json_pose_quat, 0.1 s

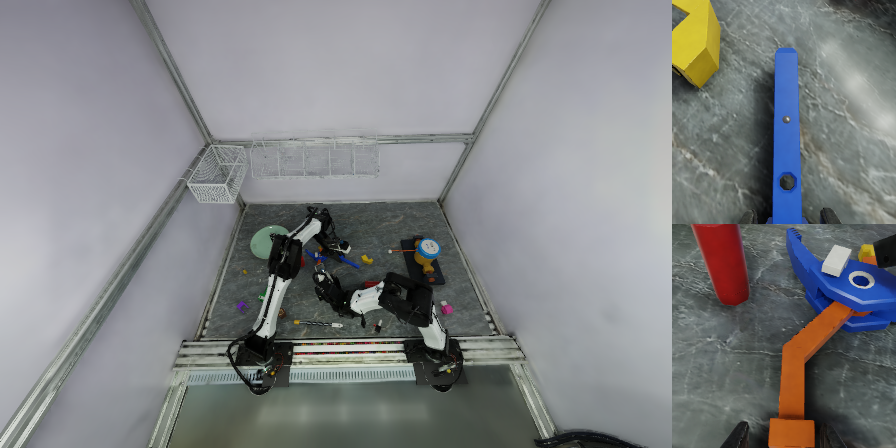R 277 107 24, 77 41 -49, 47 -88 0, 34. L 378 18 21, -36 -60 -71, -85 52 -1, 28. Camera -108 38 889, 62 0 -78, -2 -100 -1
{"right": {"position": [0.277, 0.107, 0.024], "rotation": [0.121, -0.836, -0.212, -0.491], "gripper": 0.034}, "left": {"position": [0.378, 0.018, 0.021], "rotation": [0.330, 0.450, -0.808, 0.189], "gripper": 0.028}}

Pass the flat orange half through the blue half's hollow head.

{"right": {"position": [0.281, 0.107, 0.030], "rotation": [0.123, -0.834, -0.208, -0.495], "gripper": 0.036}, "left": {"position": [0.378, 0.018, 0.029], "rotation": [0.327, 0.451, -0.809, 0.190], "gripper": 0.033}}
